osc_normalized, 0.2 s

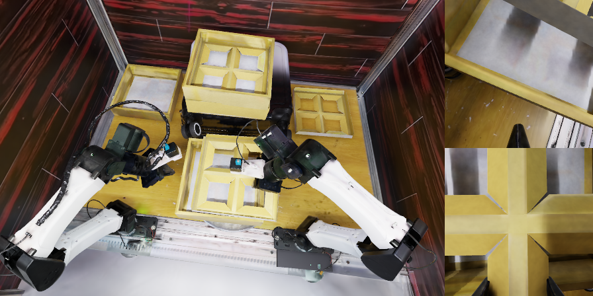R 136 -114 218, 10 34 -93, 99 -7 8, 46. L 143 150 192, 18 -63 -76, -92 -38 10, 0. Camera -132 -25 914, 46 3 -89, 8 -100 1

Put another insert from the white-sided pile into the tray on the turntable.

[0.005, 0.036, -0.011, -0.007, -0.002, 0.026, 0.16, 0.002, 0.001, -0.003, 0.002, 0.006, -0.004, 1.00]
